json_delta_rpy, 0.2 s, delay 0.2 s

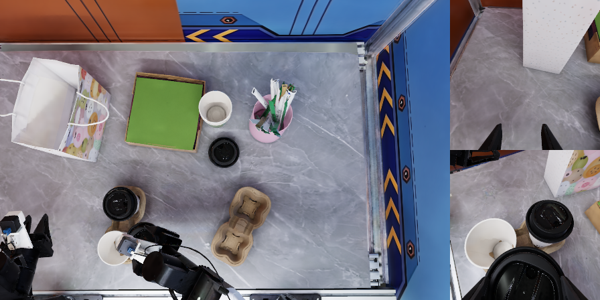R 197 62 185, 35 67 -65, 89 -45 1, 68. L 248 336 152, 81 5 -58, 7 -100 0, 38. Camera 288 -137 1152, 14 0 -99, -1 -100 0

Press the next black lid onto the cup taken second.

{"right": {"position": {"x": -3.9, "y": 3.0, "z": 0.2}, "rotation": {"roll": 0.3, "pitch": -0.1, "yaw": 0.5}, "grip": 0.69}}
